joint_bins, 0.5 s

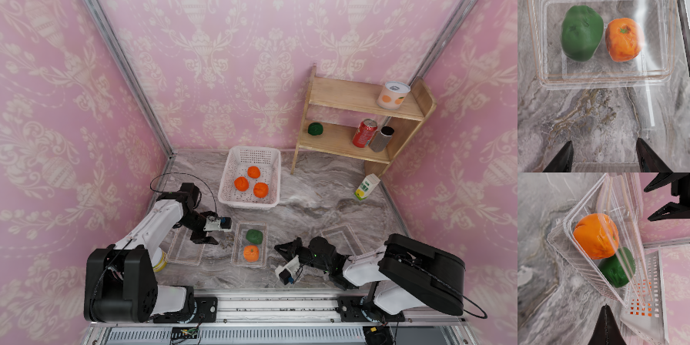R joints 54 93 12 57 -11 -77, 182 -7 62, 38 83 -40, 43 22 88, 0. L joints -1 84 54 -64 28 95, 220 223 101, -5 -48 -88, -99 11 0, 59. Camera -53 66 798, 63 0 -77, 0 -100 0

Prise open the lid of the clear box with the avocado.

106 112 150 66 75 55 0 128 128 128 128 128 128 160
